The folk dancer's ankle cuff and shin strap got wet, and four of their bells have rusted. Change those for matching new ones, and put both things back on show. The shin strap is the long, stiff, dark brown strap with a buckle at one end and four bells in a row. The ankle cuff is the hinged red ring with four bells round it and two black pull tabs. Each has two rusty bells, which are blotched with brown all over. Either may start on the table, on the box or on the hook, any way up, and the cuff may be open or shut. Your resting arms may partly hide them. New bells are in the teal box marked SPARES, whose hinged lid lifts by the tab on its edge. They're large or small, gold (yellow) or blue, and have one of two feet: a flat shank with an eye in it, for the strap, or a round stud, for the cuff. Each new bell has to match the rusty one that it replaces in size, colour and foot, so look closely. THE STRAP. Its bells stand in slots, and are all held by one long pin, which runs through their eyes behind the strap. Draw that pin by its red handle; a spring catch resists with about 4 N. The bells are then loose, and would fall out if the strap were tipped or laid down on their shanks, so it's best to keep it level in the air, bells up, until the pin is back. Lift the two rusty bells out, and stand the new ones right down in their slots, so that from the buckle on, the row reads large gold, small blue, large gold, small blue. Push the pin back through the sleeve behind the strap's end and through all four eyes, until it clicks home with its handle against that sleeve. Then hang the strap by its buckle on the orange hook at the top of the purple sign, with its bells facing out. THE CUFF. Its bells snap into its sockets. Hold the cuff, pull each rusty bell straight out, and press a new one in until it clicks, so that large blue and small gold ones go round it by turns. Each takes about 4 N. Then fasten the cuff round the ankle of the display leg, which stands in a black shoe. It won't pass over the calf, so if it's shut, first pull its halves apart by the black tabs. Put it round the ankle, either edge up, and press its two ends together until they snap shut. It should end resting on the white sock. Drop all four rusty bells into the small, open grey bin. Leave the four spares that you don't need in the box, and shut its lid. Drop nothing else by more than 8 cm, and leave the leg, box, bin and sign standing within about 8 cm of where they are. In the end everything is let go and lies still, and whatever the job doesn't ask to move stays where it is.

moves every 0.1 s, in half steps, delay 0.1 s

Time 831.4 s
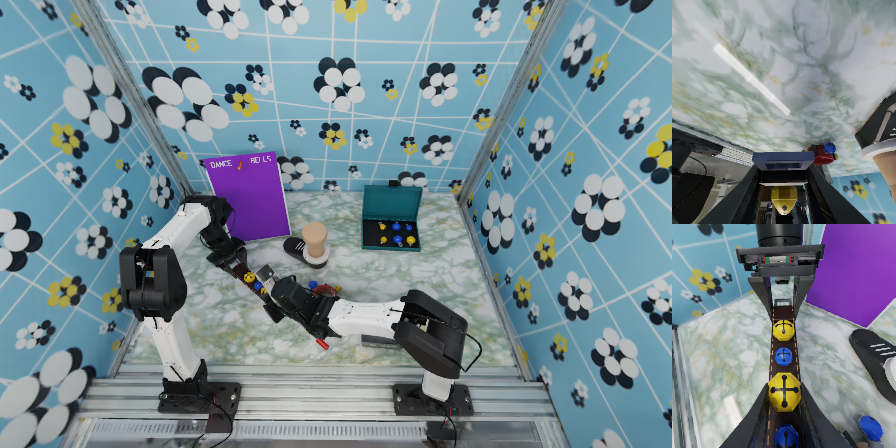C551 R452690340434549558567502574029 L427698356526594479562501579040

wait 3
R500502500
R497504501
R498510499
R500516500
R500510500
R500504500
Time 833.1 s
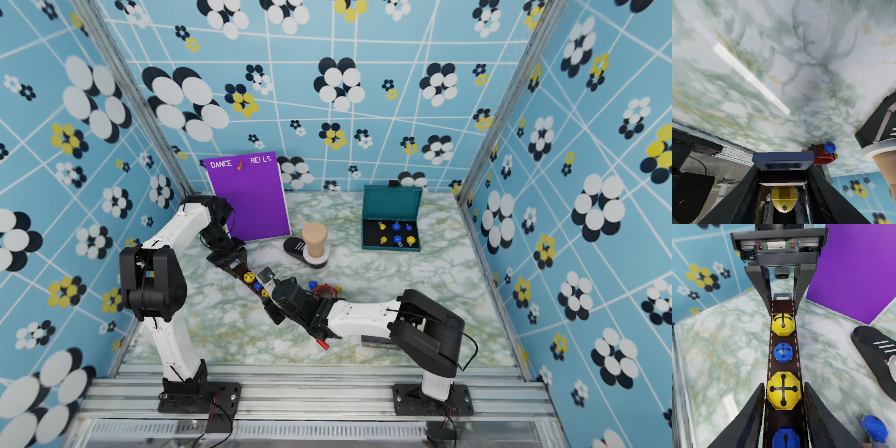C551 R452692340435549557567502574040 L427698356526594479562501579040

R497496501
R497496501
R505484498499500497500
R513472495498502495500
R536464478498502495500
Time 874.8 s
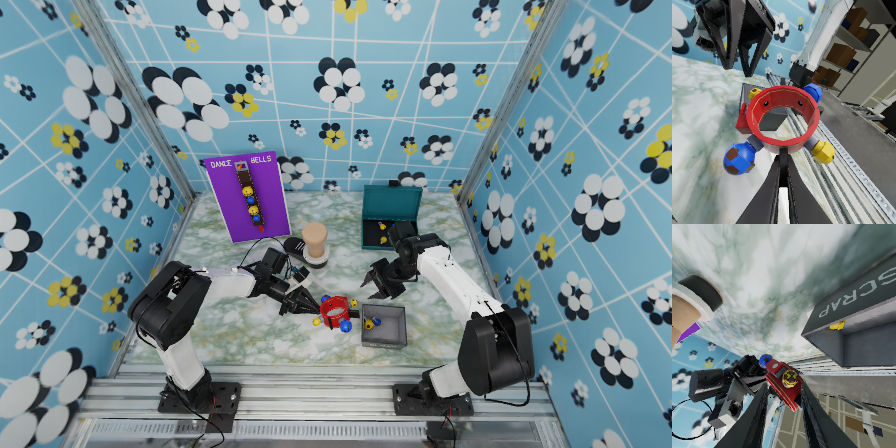C551 R522688336446584494553528420034 L491697326590516459467464413008

R493502495491504505500 L500492515
R495502496491502505500 L499494513
R497504497494502504500 L499498508
R499506497 L498500504
R498506499
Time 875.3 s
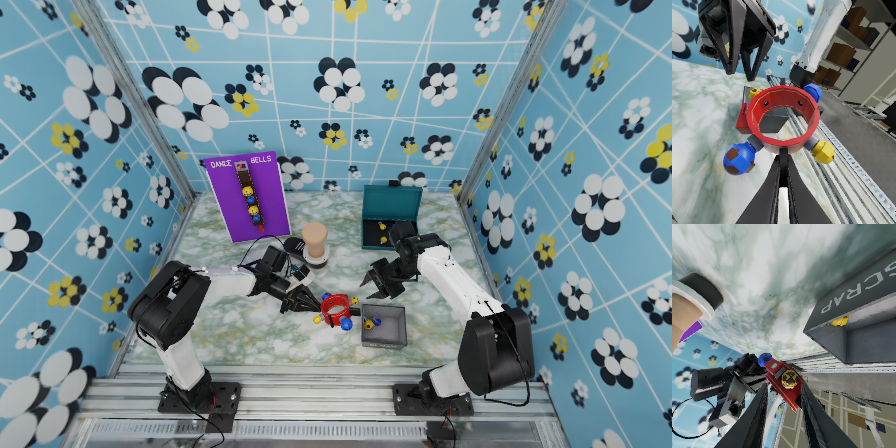C551 R522687336444582493550528418034 L492696327590515459466466412008

R500506500
R500504500
hold
hold
hold
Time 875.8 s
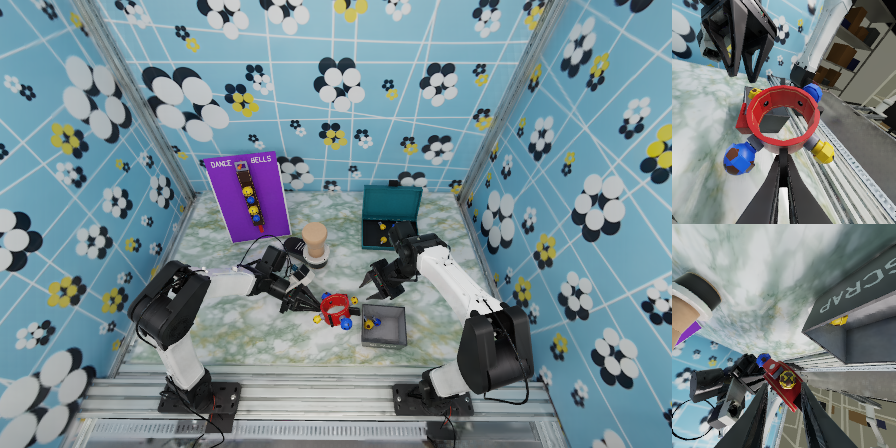C551 R521688336443582492550527418034 L492696328590515460466466412008

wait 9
R494504499502506496500
R488510502502512494500
R483512493505514493500
R481508488507512494500
R483498488511510496500
R486496496511510496500
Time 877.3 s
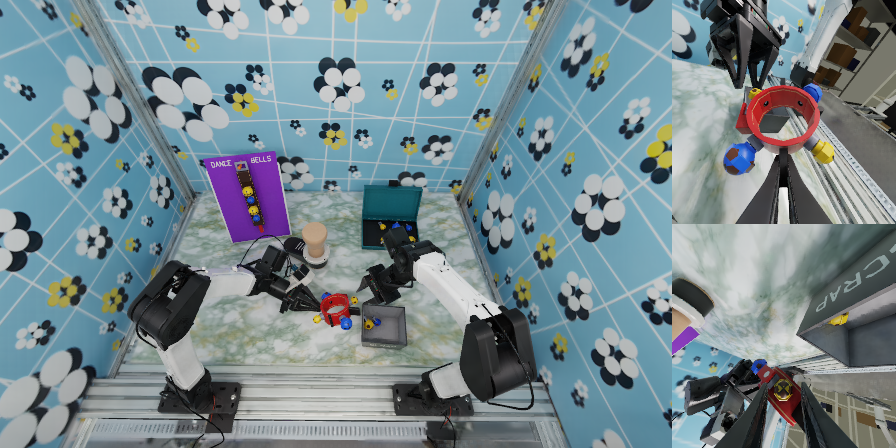C551 R519691333445583493546524415034 L492696328590515460467466412008

R488496497508506497500
R488498497506502496500
R487498494505500498500
R486498492507500499500
R491498492507500499500
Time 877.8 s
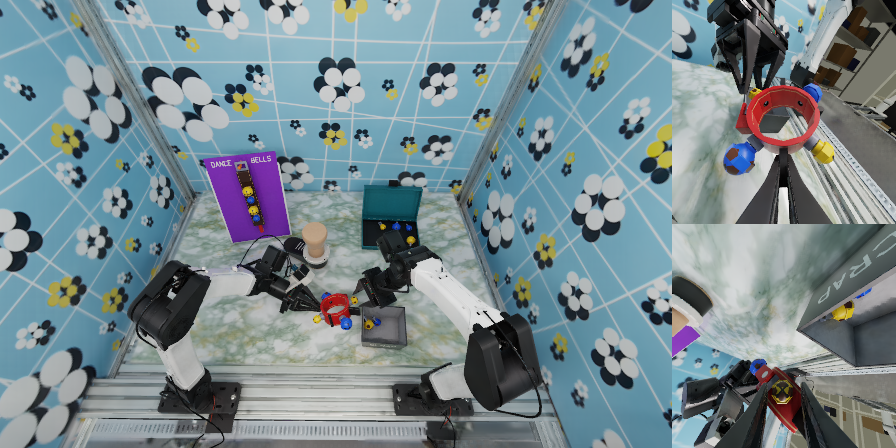C551 R516692332446584495545524414034 L492696328590515460467467412008

R495494496507500499500
R499492502507500499500
R501492503507500499500
R499492502507500499500
R499492502507500499500
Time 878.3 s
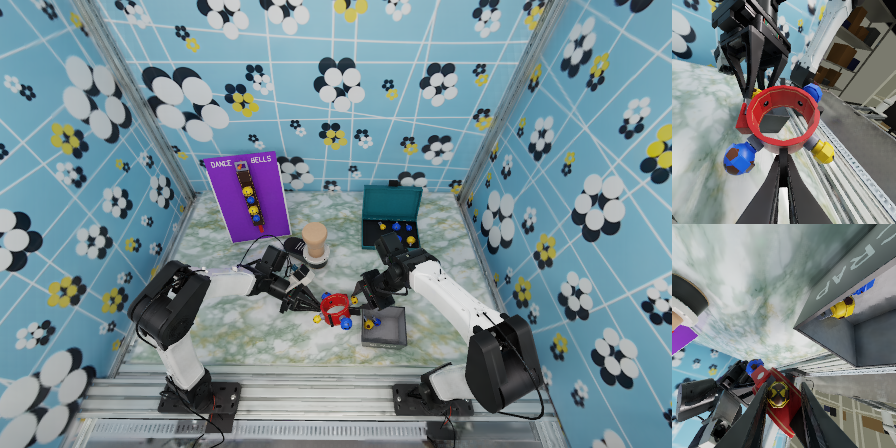C551 R516692331446584495545524414034 L492696328590515460467467412008

R499492502507500499500
R500494500
hold
R500502500500500500466
R500502500500498500466
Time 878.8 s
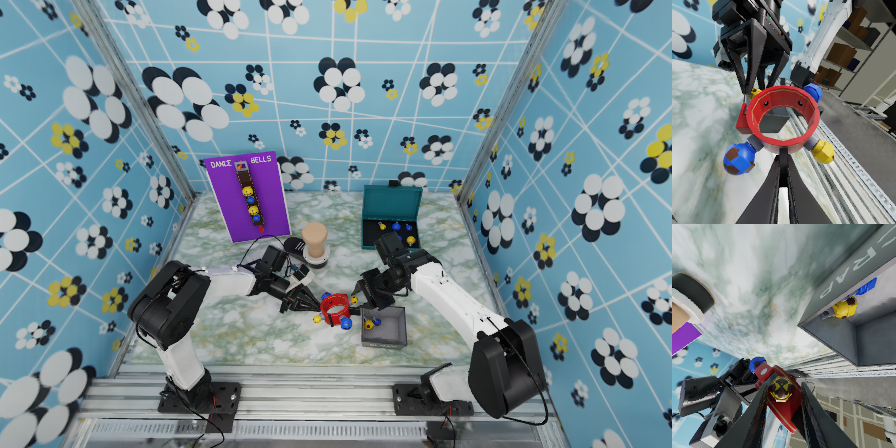C551 R515691331446584498545527415027 L492696328590515460466466412008

R501502498498498499481
R502502496498498499481
R502502496498498499481
R502502496
R502502496
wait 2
R506504507502500496490
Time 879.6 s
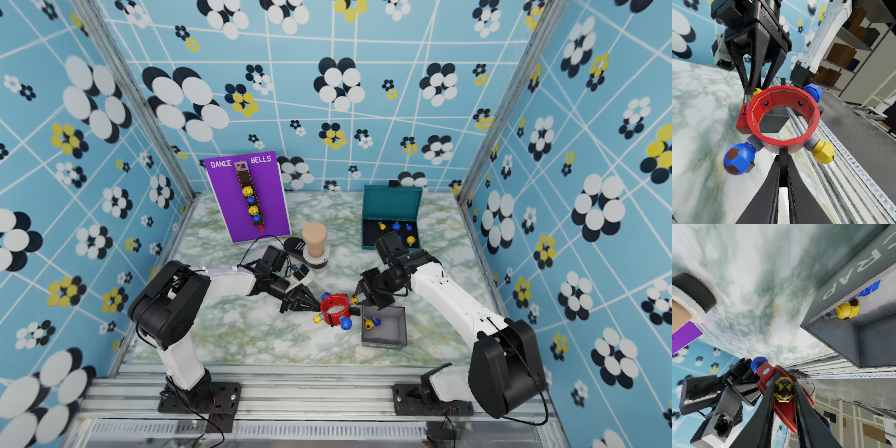C551 R515691332446584499545528415020 L491696328590515460467466412008

R512508514505502493490
R519510521508504491490
R525512528512504488490
R523512527509504489490
R529514528510506487490
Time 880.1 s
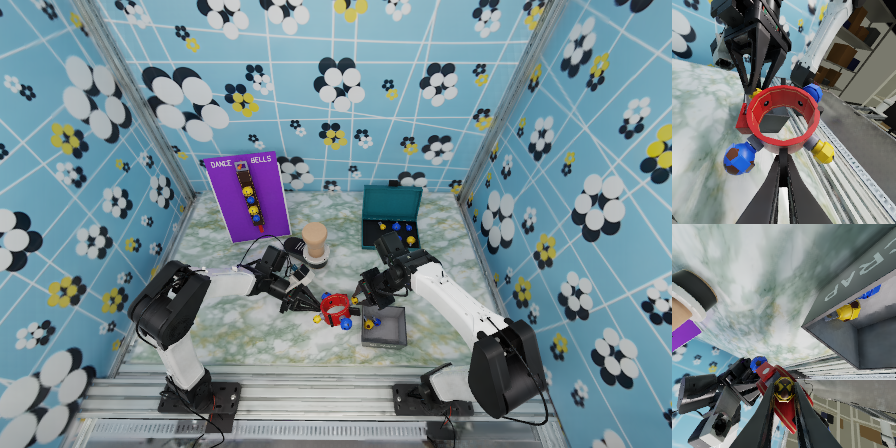C551 R516691332446584499547529417020 L492696328590516460467467412008

R534514532508508486490
R535514530508508486490
R531512529507506490490
R523506523504504495490
R521500522
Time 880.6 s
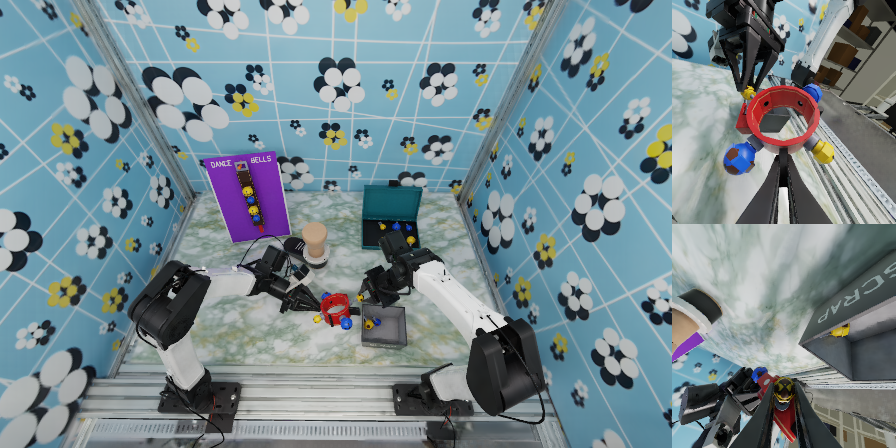C551 R520693335451587503546529416020 L492696328590516460467467412008

R519498521
R512496518
R505494518
R499492517
R499492517506504502490
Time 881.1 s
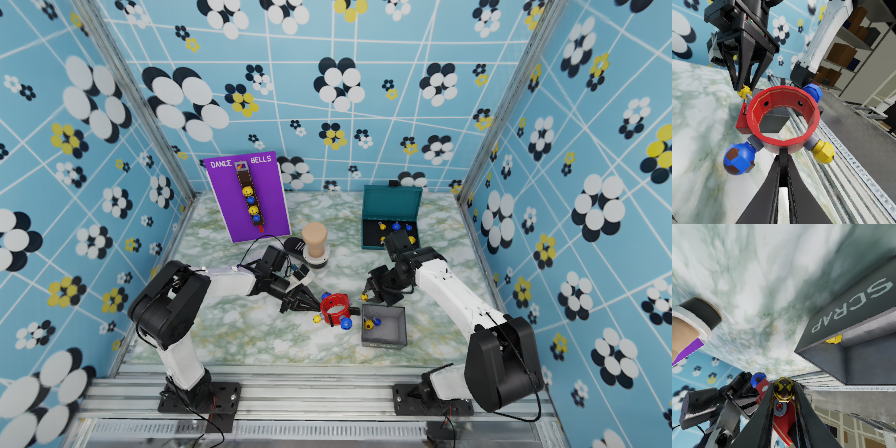C551 R523694335452588502547527416020 L492696328590515460467467412008

R499490517506504502490
R499490517506504502490
R499490517506504502490
R500490515
R499492513
R499496508
hold
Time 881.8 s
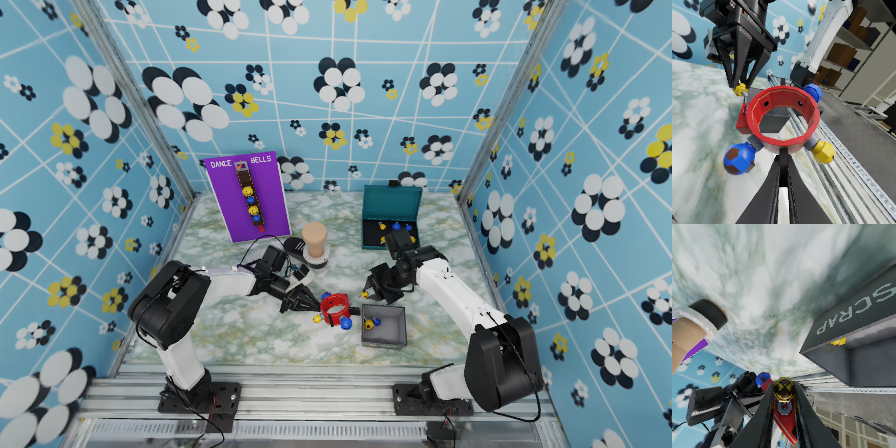C551 R523693337452587505545530416020 L492696328590515460467467412008

hold
hold
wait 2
R519504480490498489490
R541508461483498479490
R557504438473500467490
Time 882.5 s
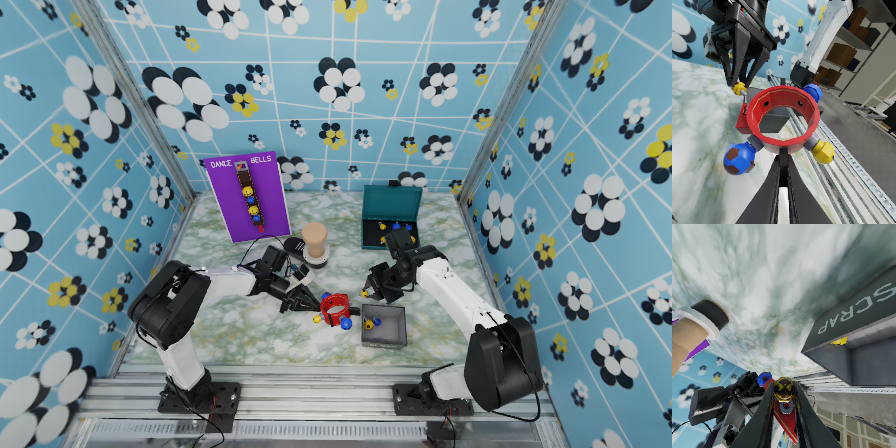C551 R524693337453588504545529415020 L492696328590515460467466412008

R564502417467500460490
R549500427473498467490
R548500425476498466490
R546498424477496466490
R538496432480496470490
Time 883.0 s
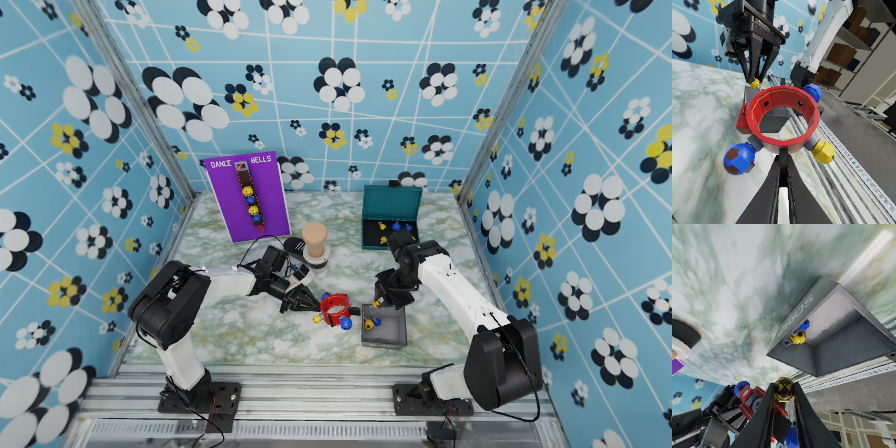C551 R532693329469595492547508412020 L492696328590515460467466412008

R530508450485498478490
R520520463489498484490
R515528470492498488490
R513534471493498491490
R511532474492498492490
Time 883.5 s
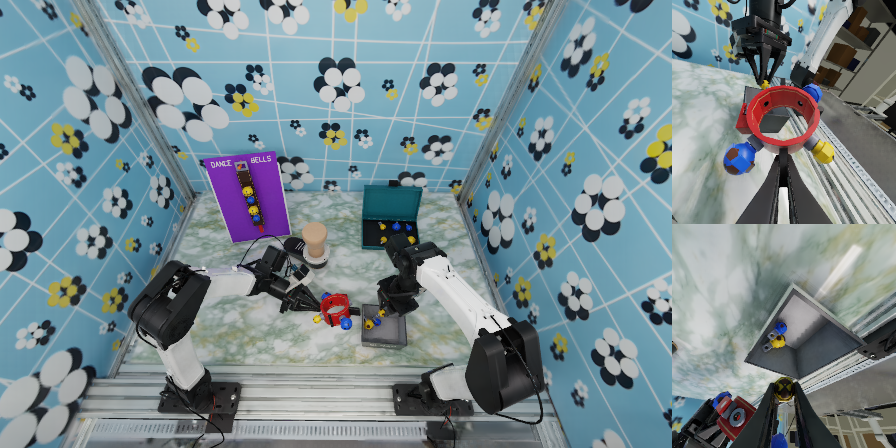C551 R535694324478596486548499412020 L492696328590515460467466412008

R510530478494498493490
R509528480496498494490
R508530477494498493490
R508528477494496493490
R507522479494496493490
